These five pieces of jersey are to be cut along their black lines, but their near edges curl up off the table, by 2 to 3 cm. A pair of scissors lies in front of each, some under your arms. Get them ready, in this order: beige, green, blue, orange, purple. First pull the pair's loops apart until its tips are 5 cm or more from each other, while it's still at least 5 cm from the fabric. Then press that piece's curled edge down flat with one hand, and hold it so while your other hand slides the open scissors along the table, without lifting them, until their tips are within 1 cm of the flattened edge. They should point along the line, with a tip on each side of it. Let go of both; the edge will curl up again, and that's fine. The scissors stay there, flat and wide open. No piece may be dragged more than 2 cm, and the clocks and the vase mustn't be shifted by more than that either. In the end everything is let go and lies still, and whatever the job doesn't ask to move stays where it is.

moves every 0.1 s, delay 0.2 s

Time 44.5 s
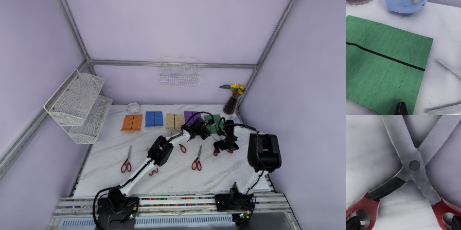C548 R592716362500600498598501520094 L577715403579551535541500409000

hold
R500500502500502500500
R500500504500504500500
R500500505500505500500
R500500506500506500500
R500500504500505500500
R500500502501504500500
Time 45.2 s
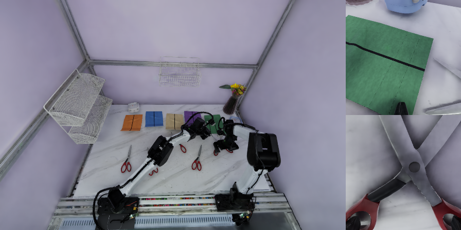C548 R592716363500600497598501519094 L577715403579551535541500409000

R499500501501503500500
hold
hold
hold
hold
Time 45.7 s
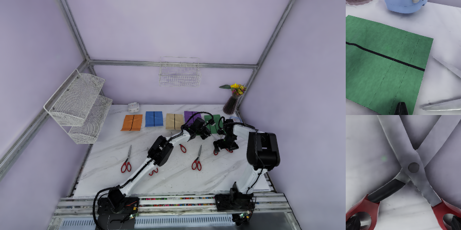C548 R592716364500600497599501516094 L577715403579551535541500409000

hold
hold
hold
hold
R500495499 L501488502501500498500
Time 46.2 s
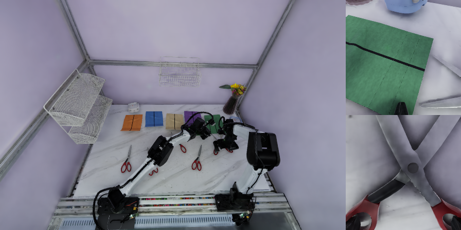C548 R592716364500600497599500514094 L577715403579551535541500409000

R500489499 L502476504503500497500
R500485499 L501461503503500496500
R500480500 L499447502503500496500
R500476500 L498436501503499495500
R501470500 L488426500499495499500
R501476499 L490429502500495497500
R501482497 L494429505503496495500
R501480495 L489421508502492495500
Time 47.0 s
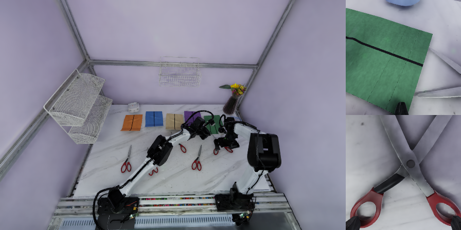C548 R592711365500600499599500514094 L575715401575558532542496409000

R501482495 L492425510504493494514
R501483498 L495423512506494492507
R501487498 L501421515510495489500
R501490497 L504424516511496488500
R501491498 L505425517512497487500
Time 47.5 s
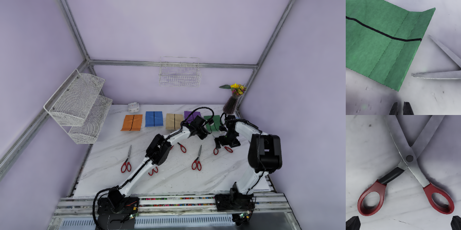C548 R592707365500600498599500514094 L570714398569566529546490412007

R501491498 L506424517512497487500
R501492499 L506426516512497487500
R507484500502497501500 L490426509507492491500
R512476500503494502500 L474432501500486495500
R503471506505491504486 L462451492494483500505
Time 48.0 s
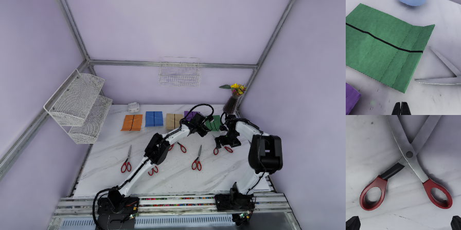C548 R592705364500600498599500514094 L570704400570563534549492413004

R490469511506487506486 L459470488491482502505
R480476512505486507492 L462493487489485504500
R467486513504486508480 L463512482487485506505
R458494513504486508481 L464518479486485507505
R453498515504486508490 L464517477487485507500
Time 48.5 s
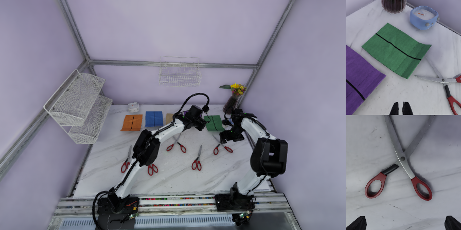C548 R594694368497600506597502523076 L557683397565562544563487424009

R452499518505487508480 L465510476488485505505
R452500521506488508480 L466506474489485504505
R453503522506489508489 L467506473489485504500
R452505524506489508481 L467509472489485505505
R452505526506489508481 L466512471488485506505
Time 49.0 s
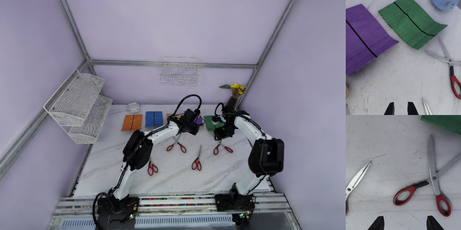C548 R578690372489599511592506540043 L543686388553572544577480440017

R452504527507490508489 L467514470487486507500
R451504527507490509483 L467515469487486507500
R451504526507490509483 L465515468487485507500
R451504526506490509492 L464516467487485507500
R450504526507490509495 L465515468487486507500
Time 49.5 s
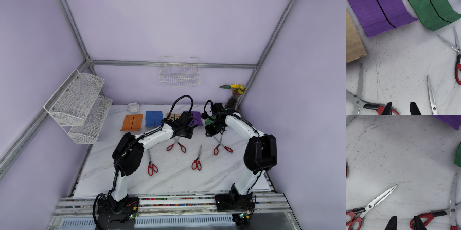C548 R562689378480597516584509553010 L531687378543579544587476458021

R449503526507489509500 L465514469487486507500
R447503525507489509500 L465515468487486507500
R459504521505491507500 L472515474490490507500
R459505520505491507500 L472515474489490507500
R457505520505490507500 L470515473489489508500
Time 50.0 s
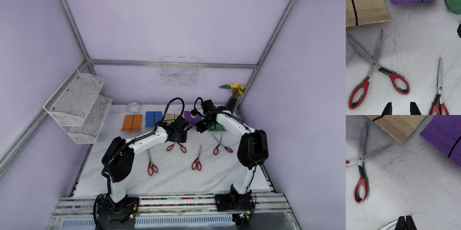C548 R546688385471594520576510564000 L519688368533586540594475477021

R450504523507488508500 L465517469487487508500
R457506519506490507500 L471515474490490508500
R457506518506489507500 L470514474489490508500
R456505520506489507500 L468514473489489508500
R448504524507487508500 L462517468487487509500
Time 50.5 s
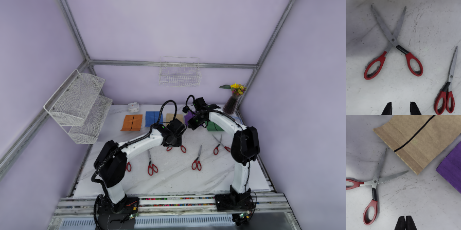C548 R533687391464590522569510572000 L510689360525590535597476492021

R457506518505489507500 L469514473489490508500
R456507516505488507500 L468514474489490508500
R455507517505488507500 L466514473488489508500
R448505521507487508500 L460516469486487509500
R457508515505489507500 L467514474488490508500
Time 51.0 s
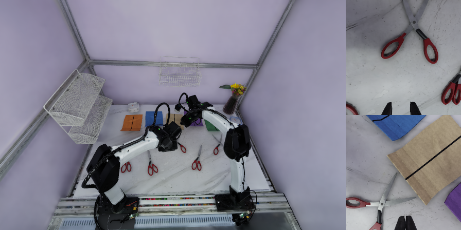C548 R520686397456587524560509580000 L502690352519594529597478507021

R457509513505488507500 L468513472488490508500
R455509515505488507500 L466515470487489508500
R448507520506486508500 L461516465485487509500
R457511512504488506500 L468514471486490508500
R458519509504488506500 L467516470485489508500
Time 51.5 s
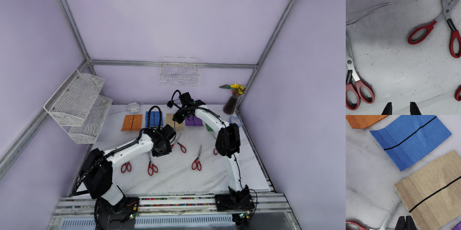C548 R506684404447581525550506586000 L492692345512597523596483522021

R460524508505488506500 L466520468484488508500
R457523514507487508500 L463523465484488508500
R464521511506489507500 L471518470486491507500
R471524509504491506500 L480520477489494506500
R478524507502493504500 L487523483490495506500
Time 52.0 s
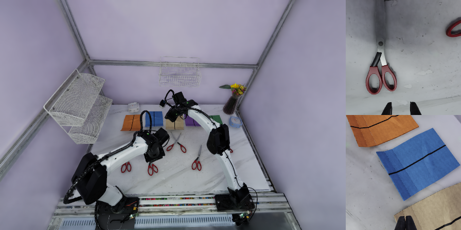C548 R493688409439576524539502592000 L481696336506599512592490539021

R479523508502493504500 L488527484490496506500
R480525507501494503500 L491525488491496505500
R483526503500494503500 L492524489492497505500
R485526501499495502500 L492523489492497505500
R485525500499495502500 L492522489492498505500
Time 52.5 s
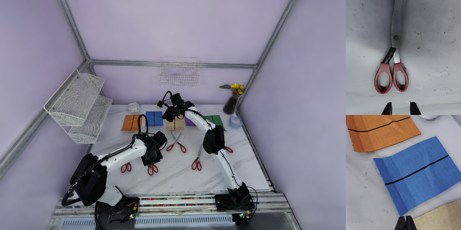C548 R489691412437574524535500594000 L479700334504600508590492544021

R485525501499495502500 L492521489492498505500
R485526500498495502500 L492521489492498505500
R486525499498495501500 L491520488492498505500
R487523497498495501500 L491517488492499505500
R489521496498496501500 L492514489492500505500
